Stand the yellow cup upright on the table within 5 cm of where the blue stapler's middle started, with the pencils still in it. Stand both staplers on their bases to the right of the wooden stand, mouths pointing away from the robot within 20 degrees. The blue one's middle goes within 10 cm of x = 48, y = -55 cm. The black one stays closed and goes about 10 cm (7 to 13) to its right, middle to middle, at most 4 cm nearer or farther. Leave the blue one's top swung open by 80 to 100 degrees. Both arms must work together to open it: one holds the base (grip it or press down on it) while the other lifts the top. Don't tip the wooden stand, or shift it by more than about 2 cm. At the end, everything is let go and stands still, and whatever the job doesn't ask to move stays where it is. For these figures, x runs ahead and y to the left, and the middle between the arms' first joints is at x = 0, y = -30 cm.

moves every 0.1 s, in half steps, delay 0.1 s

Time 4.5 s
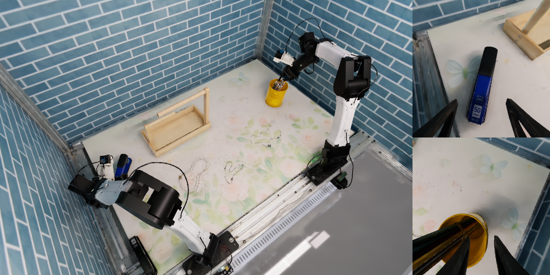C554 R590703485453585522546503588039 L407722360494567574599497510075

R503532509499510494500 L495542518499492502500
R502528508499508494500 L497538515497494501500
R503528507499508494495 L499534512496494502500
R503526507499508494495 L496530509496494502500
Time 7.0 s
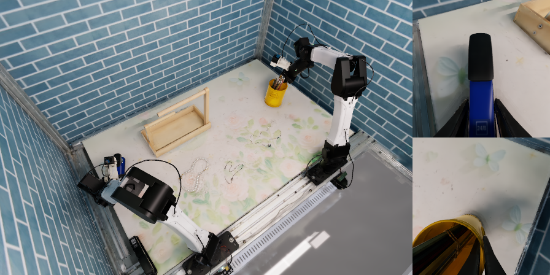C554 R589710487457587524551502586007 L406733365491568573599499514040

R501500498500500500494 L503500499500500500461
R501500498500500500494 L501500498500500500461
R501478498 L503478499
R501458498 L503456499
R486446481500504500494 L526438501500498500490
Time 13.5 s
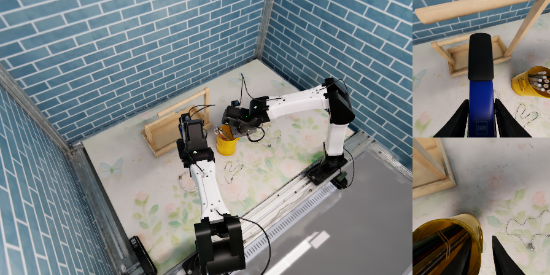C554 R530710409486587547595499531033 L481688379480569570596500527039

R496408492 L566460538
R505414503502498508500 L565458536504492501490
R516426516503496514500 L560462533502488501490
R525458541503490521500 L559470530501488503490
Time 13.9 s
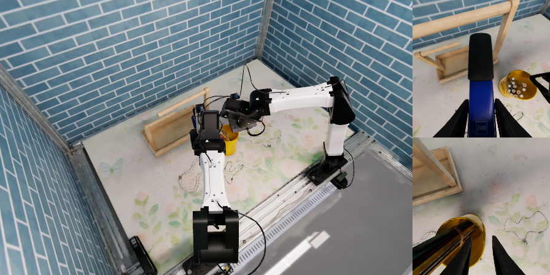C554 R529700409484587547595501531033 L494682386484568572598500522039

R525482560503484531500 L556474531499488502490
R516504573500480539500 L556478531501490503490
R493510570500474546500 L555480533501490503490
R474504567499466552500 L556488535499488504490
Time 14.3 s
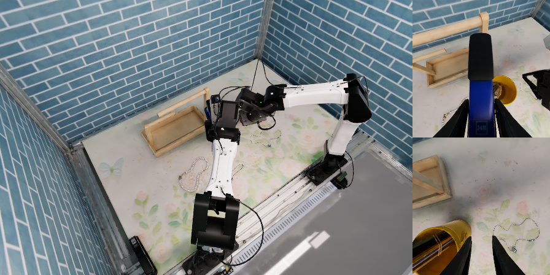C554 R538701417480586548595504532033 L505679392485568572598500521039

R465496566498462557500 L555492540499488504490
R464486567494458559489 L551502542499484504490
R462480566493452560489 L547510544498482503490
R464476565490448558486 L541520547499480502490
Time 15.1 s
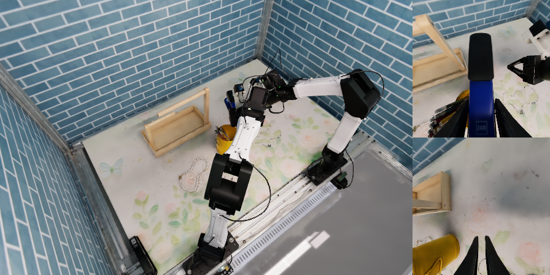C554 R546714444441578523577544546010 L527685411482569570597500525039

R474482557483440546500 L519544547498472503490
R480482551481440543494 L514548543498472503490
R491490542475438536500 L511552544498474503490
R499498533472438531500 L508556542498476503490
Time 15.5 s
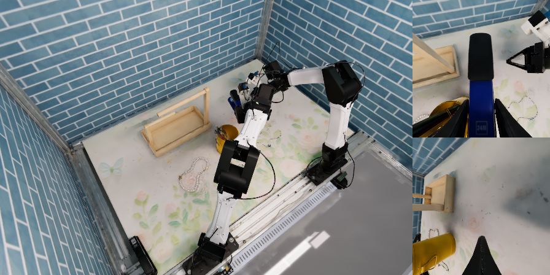C554 R546718458428570502559560554000 L534693422478570567595499532039

R506502526468440526500 L508558539497478505490
R505494496473454523500 L506560538498480506490
R503482471479470520500 L508560539498482506490
R501472452484480516500 L507564536499486509490
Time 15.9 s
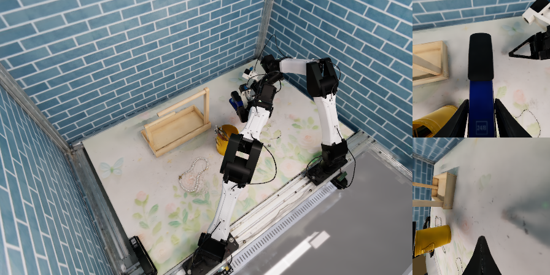C554 R547722470426564481544568558000 L537702430475571565593497538039

R489464466490488518500 L507564536500490510490
R486466481496492517500 L504568534502494511490
R485466487498494518500 L504566537505498511490
R484470492499494516500 L503560536508502510490
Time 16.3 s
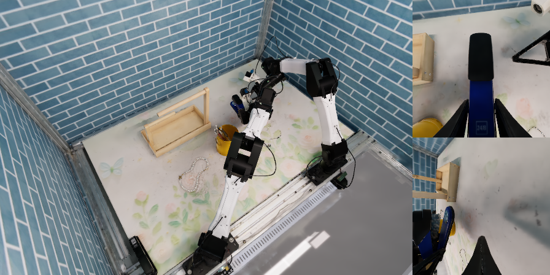C554 R549722465427562472541572556000 L540714437474572564592498539039

R486474495501496513500 L500550532508504510490
R489480498502498508500 L500538529508506510490
R494488501 L499520519506504509490
R497492501 L499522509504502508490
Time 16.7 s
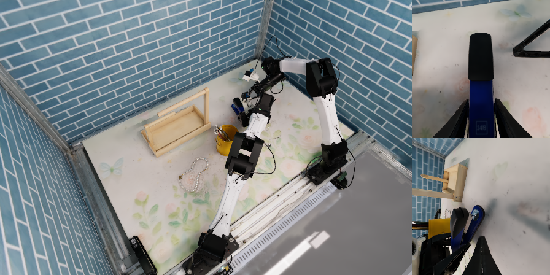C554 R547719464424557470535575556000 L542725442475570567593499536039

R501494503 L498524503503500507490
R501494503 L494528501501500506490
R501494503 L493540496498498506490
R501494503 L491546492496498507490
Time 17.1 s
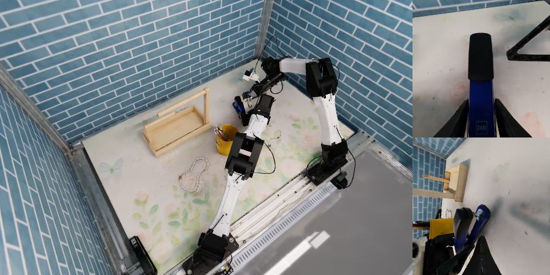C554 R547719464424557470534576556000 L543725444477568570594497534039

R501496503 L491548489494498508490
L489544488494498508490
L491540489496498507490
R501504503 L491532489496498507490
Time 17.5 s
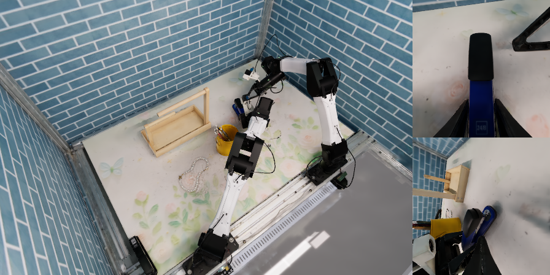C554 R547718464423557470534575557000 L543729444477568570594498533039

R502504501 L491528489496496507490
R502504501 L491524489496496507490
R502504501 L491524489496496507490
R502504501 L491522489496496507490
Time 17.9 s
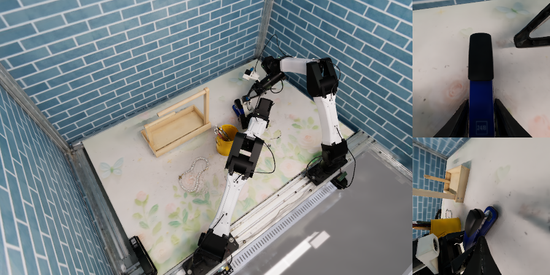C554 R547718464423557470534575557000 L543730444477568570594498533039

R502504501 L491520489496496507490
R502504501 L490518491496496507490
R502504501 L488514492497496505490
L488508492497496505490
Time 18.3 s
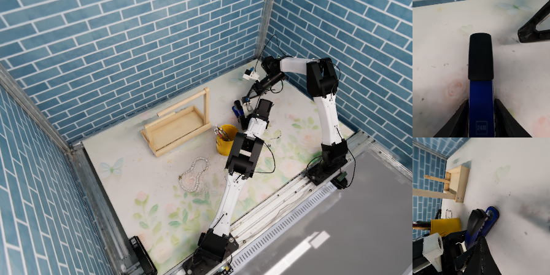C554 R547718464423557470534575557000 L543732444476568569594499533039

L491508492
L494508494
L494508494
L494508494
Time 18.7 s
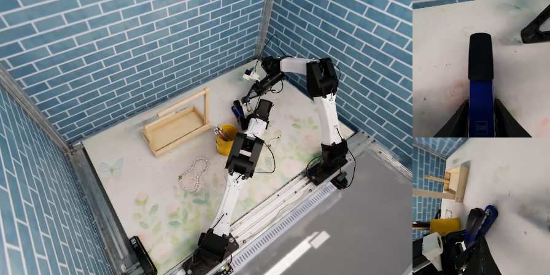C554 R547718464423557471534575557000 L542732444475568569594500534039

L497508493
L497508493
L497508493
L497508493
L497508493
L499508494
L499508494
L499506494
L498506496
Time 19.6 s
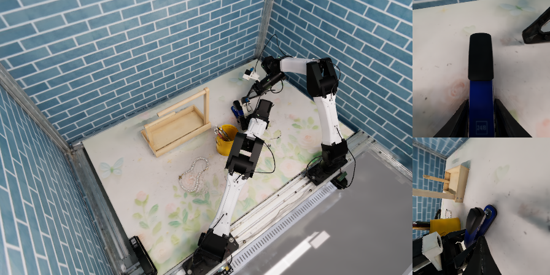C554 R547718464423557471534575557000 L542732444474567569594500535039

L498506496
L499506494
L501506496
L501506496
L499506497
L499506497
L499506497
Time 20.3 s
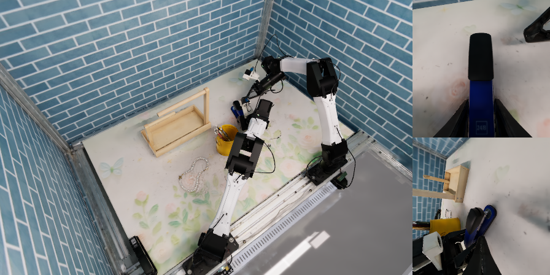C554 R547718464423557471534575557000 L542732443474568569594500535039

L501504498
L501504498
L501504498
L501504498
L501504498
L501504498
L501504498
L501504498
L500504500
R492510497491504496500 L501504498
R485518494483506493500 L501504498
R476528489472510488500 L501504498
R467538480464512485500
R462544474459512482500 L501504498
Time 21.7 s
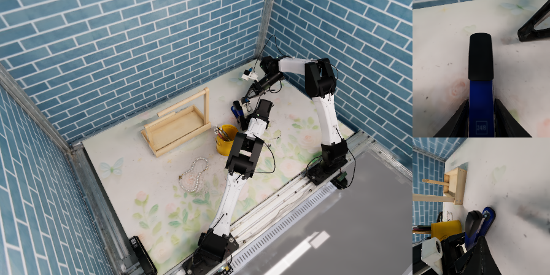C554 R545720465424557470538577551000 L542732443474568569594500535039

R460544473457514481500 L501504498
R464540475463512483500 L500504500
R471534475468512486500
R477526480478508490500
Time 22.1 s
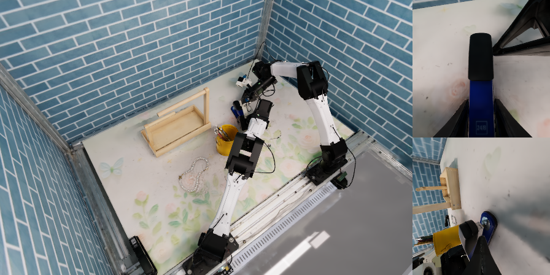C554 R539726462427557463547582534000 L542732443474568569594500535039

R481520485486506493500
R484520492492504497500
R486520493
R487526491
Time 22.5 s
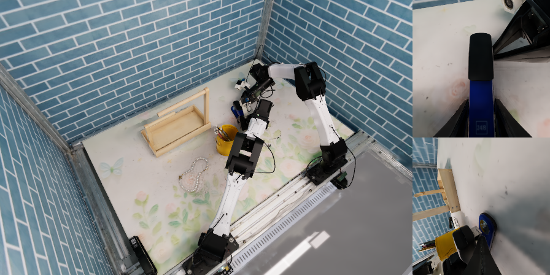C554 R538728461428558462551582526000 L542732443474568569594501535039

R489530488
R490528486
R491530482
R493532481
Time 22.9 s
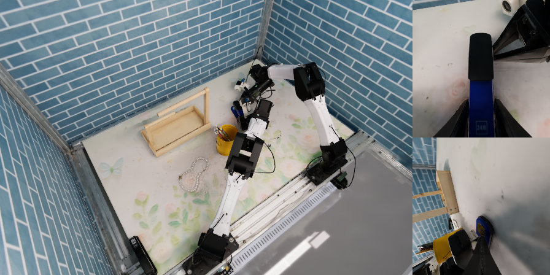C554 R537730461427558463551582526000 L542732443474568569594501535039

R495532482
R497532483
R500532486
R500532486
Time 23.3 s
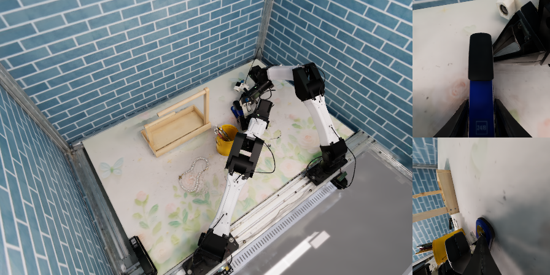C554 R536731460426556462550583526000 L542732443474568569594501535039

R500532486499498494500
R500532486499496494500 L501504498
R500532486497496493500
R500532486499496494500 L501504498
R500532486499496494500 L501504498
R500530486499498494500 L501504498
R502530487499498494500 L501504498
R502530487497498493500 L499504497
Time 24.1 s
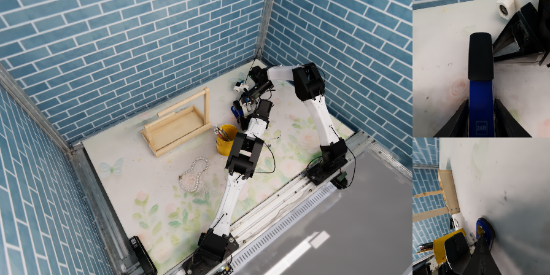C554 R536731460425554462548584526000 L542732443474568569594501535039

R502530487498498492500
R502530487498496492500
R502530487498496492500
R502530487498496492500 L499504497
R502530487498498492500
R502528487498498492500
R502530487498498492500
R502530487498496492500 L499498497500500500514
R503530488500496490500 L499494497500500500512
R502528487500496490500 L499492497500500500523
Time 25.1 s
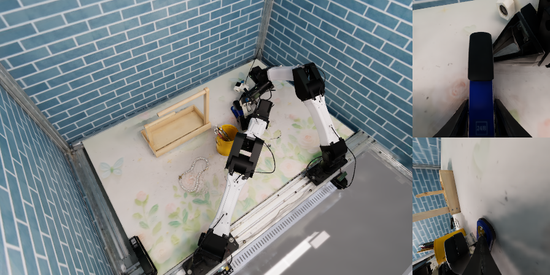C554 R536731460424554462547584525000 L541732443473568569594501535045

R503530488500498490500 L500486500501500498512
R503528488500498490500 L500470500501500498507
R503528488500498490500 L503454499
R505528489500498490500 L501438506
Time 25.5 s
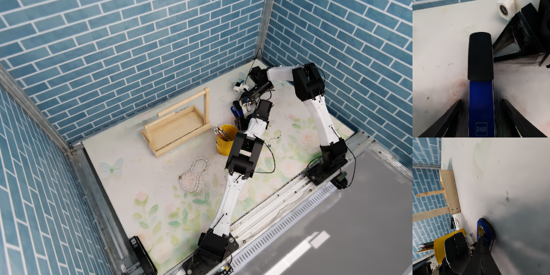C554 R536731460424553462547585525000 L541732443473568569594502535061

R505528489498498489500 L497422512504500501500
R505528489498498489500 L497418519510500500492
R505528489498498489500 L495416528516498498492
R505528489500498490500 L496416534521496497494
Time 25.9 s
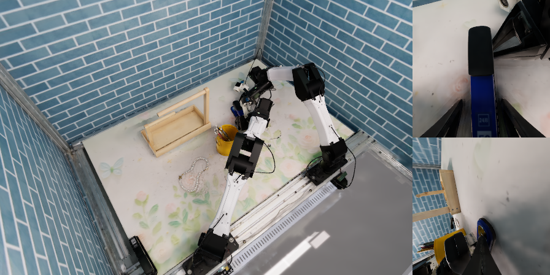C554 R536731460424553462547585525000 L541732441473572564594506533057

R505528489498498489500 L498416535522496496500
R505528489498498489500 L498420535523494494500
R505528489498498489500 L498422535523494494500
R505528489498498489500 L500420536526494494500
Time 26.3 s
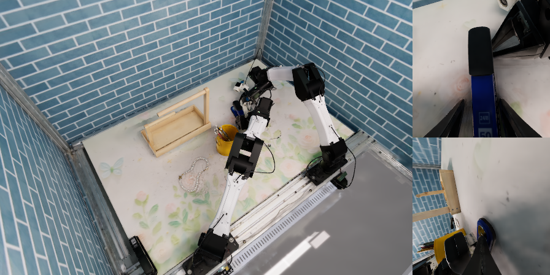C554 R536731460424553462547585525000 L541731441473573563594507532054

R505528489500498490500 L499420538526494494500
R505528489498498489500 L499426533523494494500
R505528489498498489500 L498434528521494495500
R505528489498498489500 L498448518517496497500
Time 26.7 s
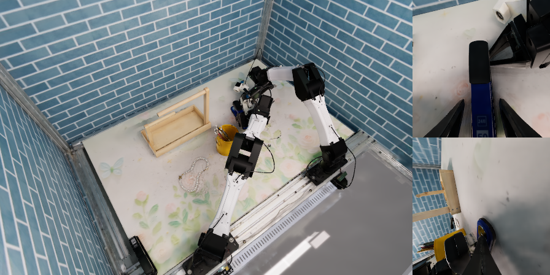C554 R536731460424553462547585525000 L541728443474570566594505533054

R505528489498498489500 L497466508510496500500
R505528489498498489500 L496472502506498499500
R505528489500498490500 L498478499
R505528489498498489500 L499486497
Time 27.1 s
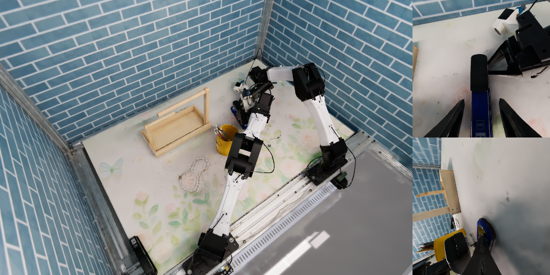C554 R536731460424553462547585525000 L541724446473567570594502534054

R505528489498498489500 L499496497
R505528489498498489500 L499508494
R505528489500498490500 L499514494
R505528489500498490500 L499514494
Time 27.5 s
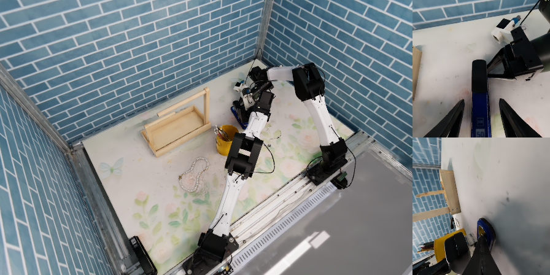C554 R536731460424553462547585525000 L541720446474565571594501534054

R505528489498498489500 L501506498
R505528489498498489500 L501506498
R505528489498498489500 L501504498
R505528489500498490500 L500504500
R505528489500498490500 L500504500
R505528489498498489500 L500504500
R505528489500498490500 L496508509503500502494
R505528489500498490500 L491512520505498503494
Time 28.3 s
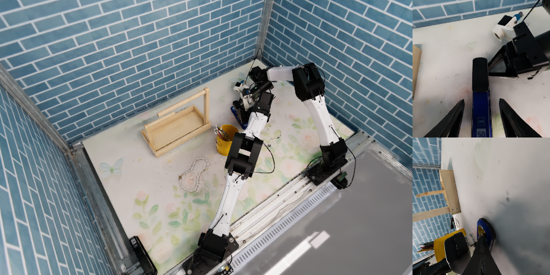C554 R536731460424553462547585525000 L541721446473566570594501535052

R505528489498498489500 L491512520505498503500
R505528489498498489500 L490516525507498504494
R505528489498498489500 L489528527506498506494
R505528489500498490500 L490536525506498506500
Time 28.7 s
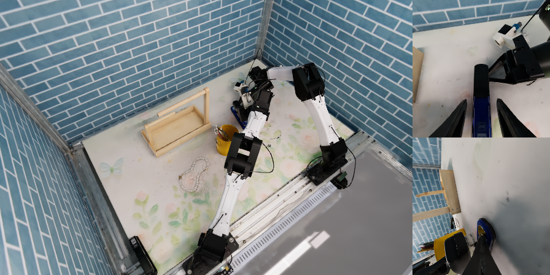C554 R536731460424553462547585525000 L540719448473563572593499536044

R505528489498498489500 L493538522503500507500
R505528489498498489500 L492536519504500508500
R505528489498498489500 L493532522504500508500
R505528489500498490500 L493530524506500509500
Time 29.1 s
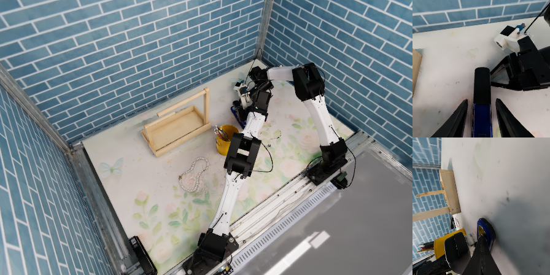C554 R536731460424553462547585525000 L539721450472562573593499537043

R505528489500498490500 L493534522504500508500
R505528489498498489500 L493532517503500507500
R505528489498498489500 L497528512501500506500
R505528489498498489500 L498526511
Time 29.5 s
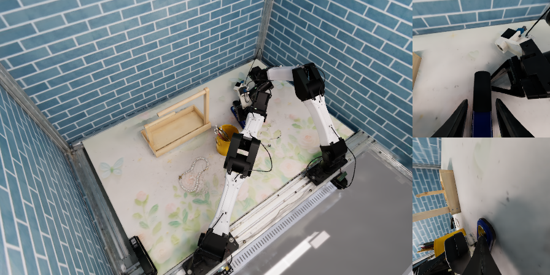C554 R536731460424553462547585525000 L538722452471559575593499537043

R505528489500498490500 L499526509
R505528489498498489500 L500528507
R505528489498498489500 L499526504
R505528489500498490500 L499518502
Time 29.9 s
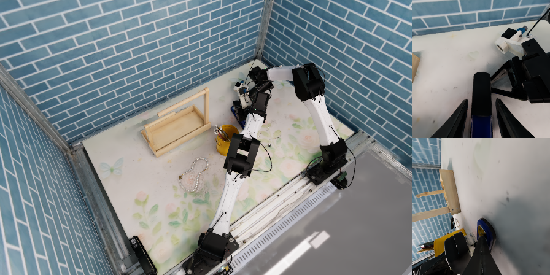C554 R536731460424553462547585525000 L538723453470559575593499537043

R505528489500498490500
R505528489498498489500 L501492503
R505528489498498489500 L501492503
R505528489498498489500 L501494503
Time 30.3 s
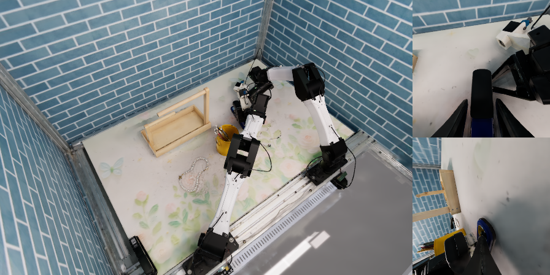C554 R536731460424553462547585525000 L537726453469559575593501537043

R505528489500498490500 L500496500
R505528489500498490500
R505528489498498489500
R505528489498498489500
